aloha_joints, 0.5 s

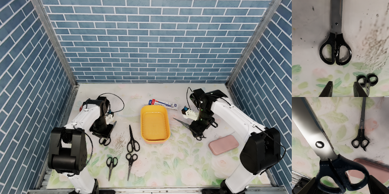R joints 20 98 86 -82 3 -24, 276 -214 142, -7 -5 -100, 68 -73 -1, 68. L joints -5 98 70 -68 0 12, 274 281 79, -11 0 -99, -29 -96 3, 29. Camera -118 78 887, 64 -2 -77, -1 -100 2
[-0.079, 1.705, 1.227, -1.194, 0.004, 0.201, 0.33, 0.350, 1.716, 1.494, -1.426, 0.051, -0.411, 0.77]

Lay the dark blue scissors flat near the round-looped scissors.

[-0.042, 1.651, 1.134, -1.061, 0.010, 0.308, 0.30, 0.618, 1.665, 1.448, -1.348, 0.080, -0.421, 0.72]
